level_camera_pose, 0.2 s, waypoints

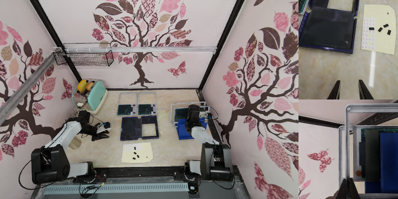R 316 721 519, 38 38 84, 3 90 -42, 5. L -292 780 344, 60 79 11, 20 -1 -98, 28. Camera 892, -1 77 64, 100 1 0
R579680380538538584503590458005 L427695336560579511520499402028

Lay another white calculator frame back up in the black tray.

R579677380538538585503591458000
